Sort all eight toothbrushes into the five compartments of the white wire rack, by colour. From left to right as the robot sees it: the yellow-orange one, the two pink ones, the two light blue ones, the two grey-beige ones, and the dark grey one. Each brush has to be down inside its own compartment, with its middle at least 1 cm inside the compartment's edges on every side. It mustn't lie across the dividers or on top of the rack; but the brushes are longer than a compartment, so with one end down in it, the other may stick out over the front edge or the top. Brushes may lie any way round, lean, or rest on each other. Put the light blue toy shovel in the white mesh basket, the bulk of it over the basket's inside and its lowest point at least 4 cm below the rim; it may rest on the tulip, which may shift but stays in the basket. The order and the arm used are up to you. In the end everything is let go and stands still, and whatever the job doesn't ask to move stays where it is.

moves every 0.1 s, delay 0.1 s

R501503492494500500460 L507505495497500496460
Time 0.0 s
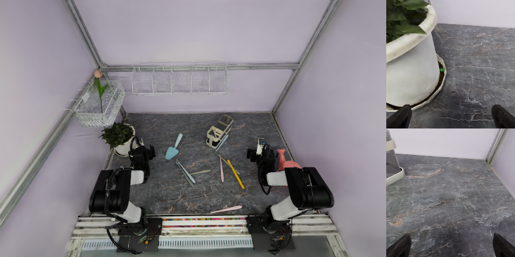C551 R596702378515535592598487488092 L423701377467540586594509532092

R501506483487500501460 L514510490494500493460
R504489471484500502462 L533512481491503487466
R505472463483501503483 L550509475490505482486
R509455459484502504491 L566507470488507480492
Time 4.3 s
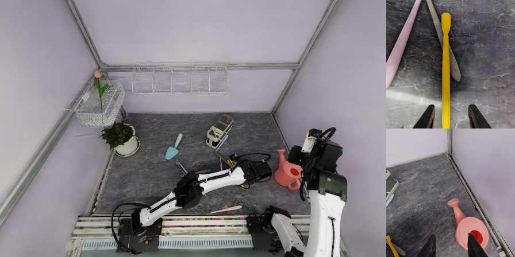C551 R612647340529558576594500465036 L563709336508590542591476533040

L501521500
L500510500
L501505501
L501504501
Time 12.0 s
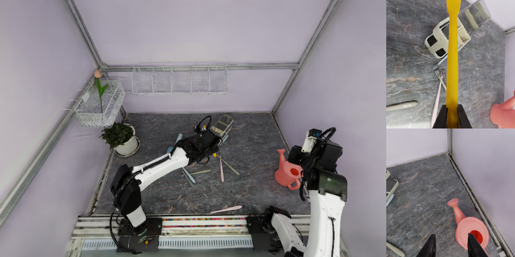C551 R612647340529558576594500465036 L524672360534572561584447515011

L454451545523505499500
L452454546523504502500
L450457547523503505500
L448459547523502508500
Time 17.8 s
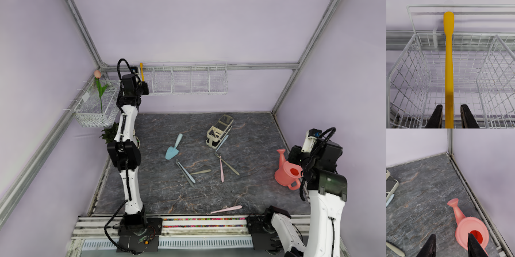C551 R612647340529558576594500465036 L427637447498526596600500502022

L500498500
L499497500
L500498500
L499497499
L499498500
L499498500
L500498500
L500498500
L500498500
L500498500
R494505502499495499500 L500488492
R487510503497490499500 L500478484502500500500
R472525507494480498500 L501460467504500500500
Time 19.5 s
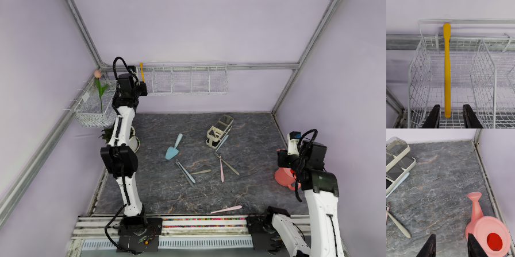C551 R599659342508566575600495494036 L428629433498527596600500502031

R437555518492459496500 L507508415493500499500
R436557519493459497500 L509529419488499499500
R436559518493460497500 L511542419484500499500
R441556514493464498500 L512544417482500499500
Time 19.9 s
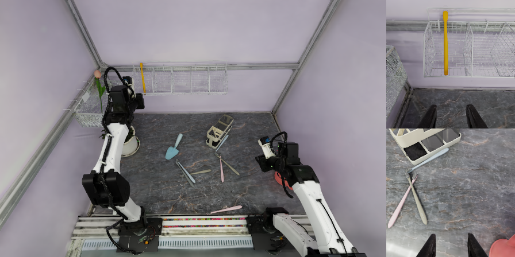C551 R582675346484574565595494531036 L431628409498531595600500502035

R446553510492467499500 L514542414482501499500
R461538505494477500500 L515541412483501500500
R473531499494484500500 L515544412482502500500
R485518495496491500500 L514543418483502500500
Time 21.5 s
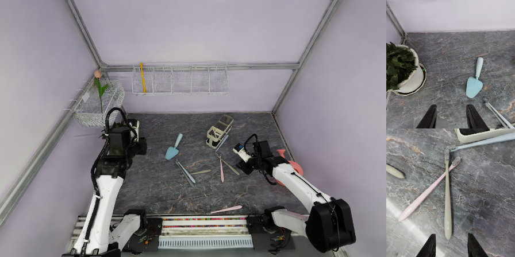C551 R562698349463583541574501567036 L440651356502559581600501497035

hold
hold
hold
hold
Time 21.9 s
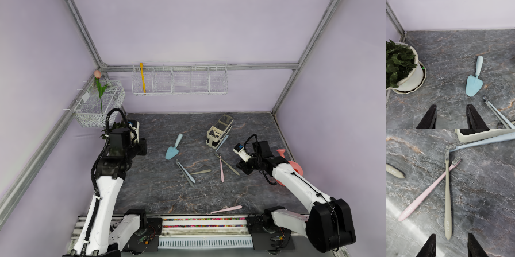C551 R562698349463583541574501567036 L440651355502560580600500497035

hold
R498502505503500500500
R496505511506500501500
R493518511506500501500
R491529510505500501500
R493532503501500500500
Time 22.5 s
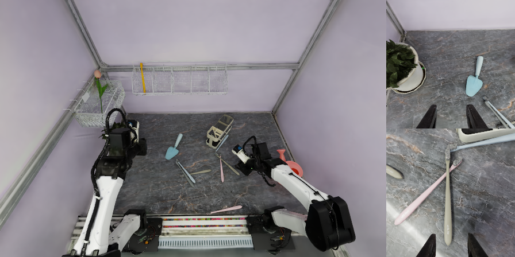C551 R561703349462583541573500568036 L440651355502560580600500497035

R497527499498501499500
R499511503
R500502506
R501499507502502500500
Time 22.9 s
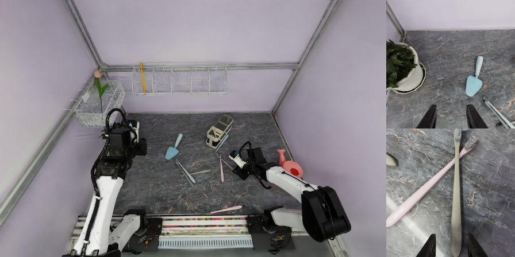C551 R559712347462584537572502570036 L440651355502560580600500497035

R501499506502502500500
R502500504
R502499504
R502500503
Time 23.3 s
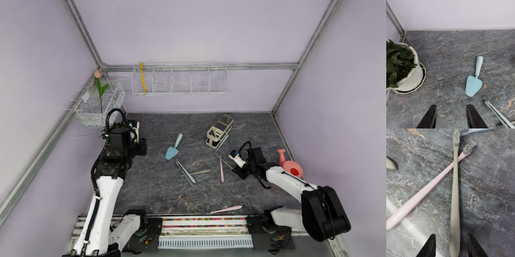C551 R559712348461584539572501570036 L440651355502560580600500497035

R502500502
R502500502
R502500501
hold
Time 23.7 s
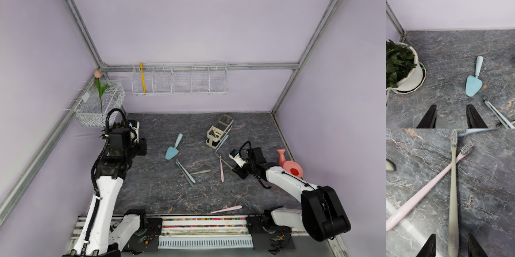C551 R559712349462583540572500569036 L440651355502560580600500497035

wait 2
R499503503502500500500
R499506506503500501500
R499512506503500501500
R500515504
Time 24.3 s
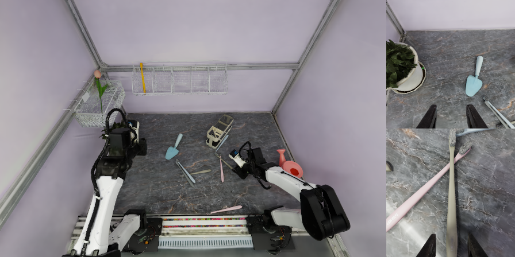C551 R559713349462583541573500569036 L440651355502560580600500497035

R500515502
R500514501501500500500
R500510500500500500495
R500507500500500500495
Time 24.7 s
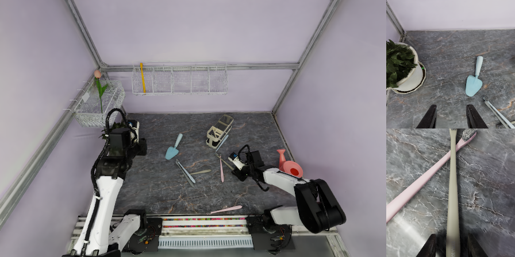C551 R560719348462583540573500569035 L440651355502560580600500497035

R500505499499500500492
R501505497499500500492
R501505496498500499492
R502505496498500499492
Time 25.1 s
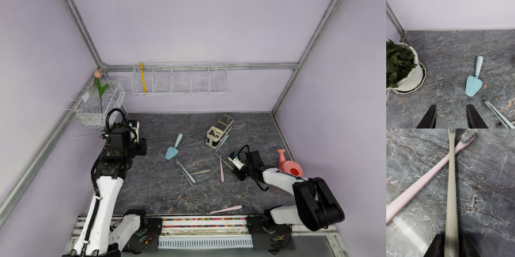C551 R559719349462583541573500569026 L440651355502560580600500497035

R502505496498500499492
R503505496498500499492
R502505496498500499492
R502505496498500499494
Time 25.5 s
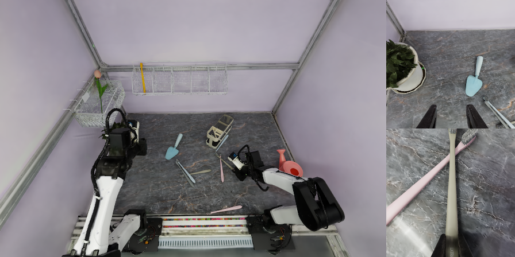C551 R559719349461582541573500569014 L440651355502560580600500497035

R502504496498500499494
R502504496498500499495
R502504496498500499506
R503500490495500498500
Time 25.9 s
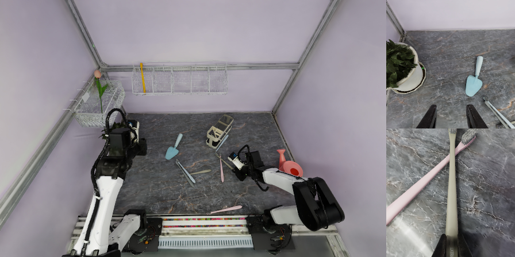C551 R559719349461582541573500569014 L440651355502560580600500497035

R505497484492500497500
R505482484492500498500
R504466487494500498500
R500459498499499500500
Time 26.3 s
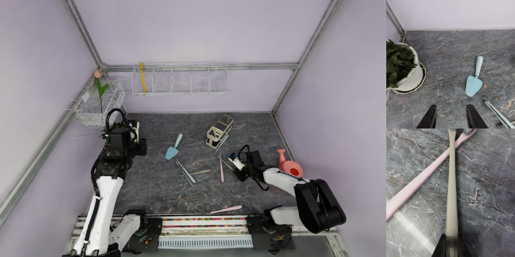C551 R560719346463586537573502568014 L440651355502560580600500497035

R495455512506499502500
R493464515508499503500
R494473513508499503500
R494477511507499503500
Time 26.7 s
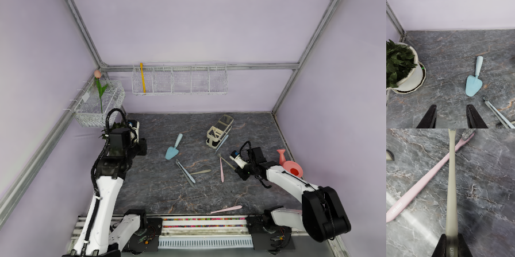C551 R561712346465587535574503568014 L440651355502560580600500497035

R494477512508498503500
R493476513508498503500
R493476514509498503500
R493478513508498503500
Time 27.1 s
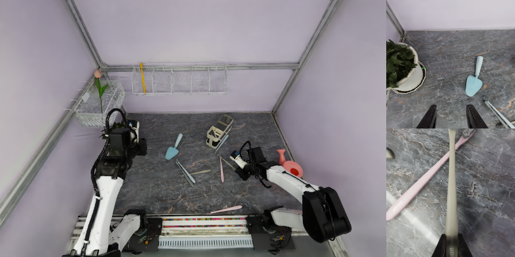C551 R561711346465587535574503568014 L440651355502560580600500497035

R495485509506499503500
R497493504503499502500
R497498502
R497498501
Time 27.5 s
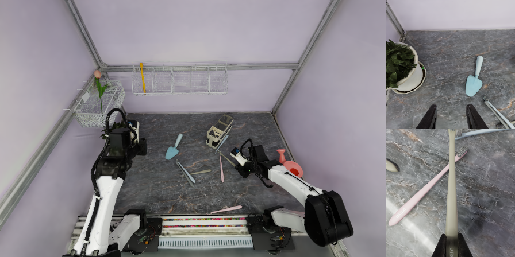C551 R560707348464585539573500568014 L440651355502560580600500497035

R497499501
R499499501
hold
hold
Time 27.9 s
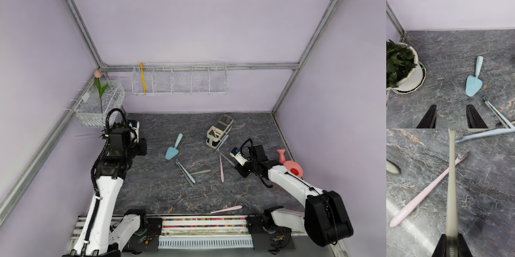C551 R560707348463584540573500568014 L440651355502560580600500497035

hold
hold
R499491506507501501500
R499482512513503501500
R496464518525505504500
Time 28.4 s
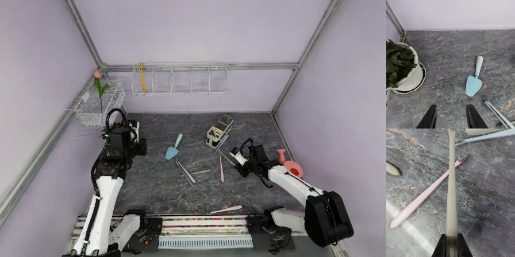C551 R559705350461582543573499569014 L440651355502560580600500497035

R496454520533507505500
R490443525538509509500
R485433533541511512500
R480433542536512514500
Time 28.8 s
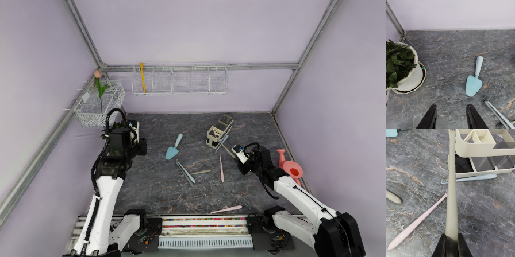C551 R556690354458560568575481564014 L440651355502560580600500497035

R479435546530513515500
R478442553522514515500
R476442558518514514500
R474439563516514514500
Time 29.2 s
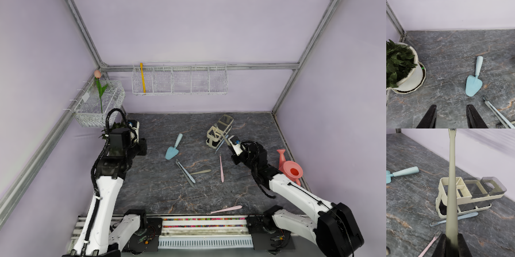C551 R548676364456538582580474555014 L440651355502560580600500497035

R474441562514514514500
R474443562512514515500
R474447561510514515500
R474450561509514515500
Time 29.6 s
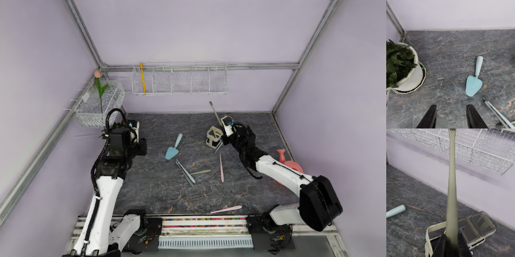C551 R536657386461520590587477543014 L440651355502560580600500497035

R474453561508514515500
R473456560508514515500
R473459560507514515500
R474464556506513515500
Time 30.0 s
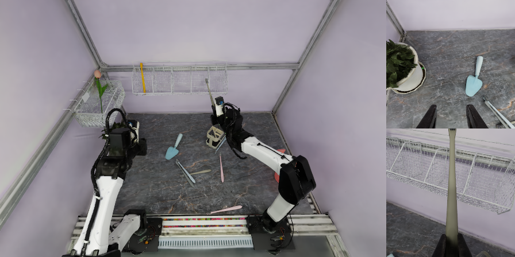C551 R525639406468504595594485532014 L440651355502560580600500497035

R475469552505512514500
R481481538503509511500
R485491527501506508500
R492505515498505504500
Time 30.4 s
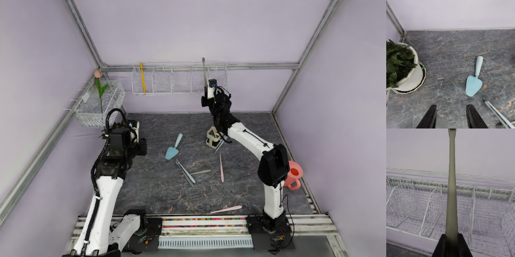C551 R517624421475490596597495524014 L440651355502560580600500497035

R496511510497504502500
R498517507496504501500
R498518506496503501500
R497517506496503501500
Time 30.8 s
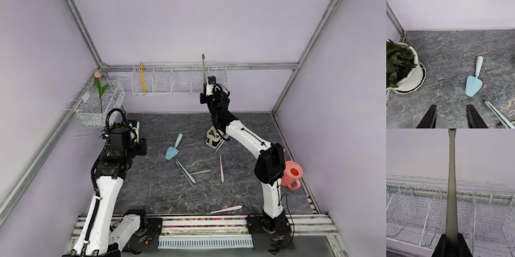C551 R516622423477488597597497523014 L440651355502560580600500497035

R497517506496503501500
R497515506496502501500
R498511504
R500503501
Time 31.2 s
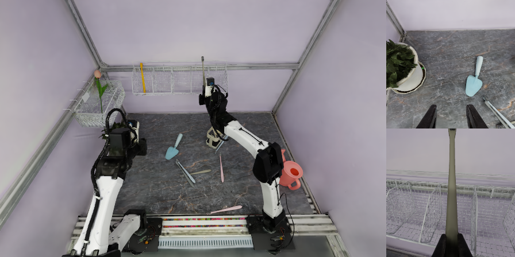C551 R515626424479492597598498521014 L440651355502560580600500497035

R502497499
R501495499
R500495499
R500495499
